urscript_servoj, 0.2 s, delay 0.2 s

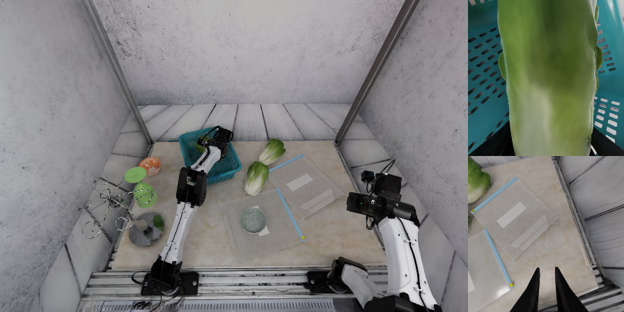R joints -21 53 52 -55 -4 -5, 231 -383 195, 55 -14 -82, -26 -97 0, 24. L joints -19 155 139 -38 -23 -80, 637 168 49, 65 21 -73, 74 -41 54, 66. Camera -134 73 878, 66 -1 -75, -1 -100 0
servoj([-0.3583, 0.9255, 0.9011, -0.9637, -0.0723, -0.0895]) # right
rq_move(192) # right
servoj([-0.3247, 2.6990, 2.4281, -0.6550, -0.4041, -1.4003]) # left
rq_move(81) # left

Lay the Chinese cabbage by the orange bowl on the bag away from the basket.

servoj([-0.3327, 2.4923, 2.3627, -0.6854, -0.4224, -1.3952]) # left
rq_move(188) # left
